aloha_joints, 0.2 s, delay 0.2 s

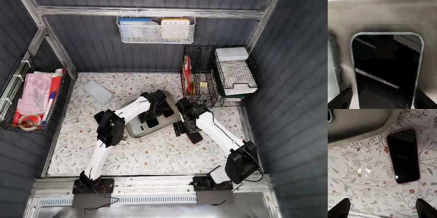R joints 29 85 69 -67 3 16, 247 -174 134, 13 2 -99, 23 -97 1, 88. L joints -39 136 113 -64 -10 -63, 386 28 18, 14 9 -99, 42 -91 -2, 83. Camera -117 -31 992, 50 -3 -87, -3 -100 2
[-0.687, 2.381, 1.979, -1.110, -0.181, -1.107, 0.94, 0.511, 1.479, 1.205, -1.166, 0.056, 0.275, 1.00]

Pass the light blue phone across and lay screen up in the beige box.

[-0.672, 2.205, 1.996, -1.224, -0.146, -0.897, 0.93, 0.517, 1.480, 1.204, -1.157, 0.056, 0.280, 1.00]
